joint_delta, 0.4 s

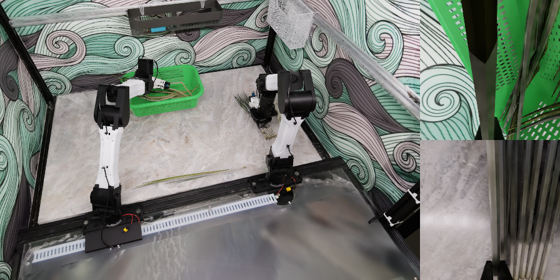R joints -10 91 52 -49 -1 -14, 262 -341 39, 5 2 -100, 9 -100 -1, 6. L joints -22 135 105 -1 -25 99, 619 119 121, 88 8 -47, -47 35 -81, 2. Camera -509 94 929, 63 -17 -75, -26 -97 0

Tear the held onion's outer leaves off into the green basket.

R499510471514508494498 L508516493513496510499
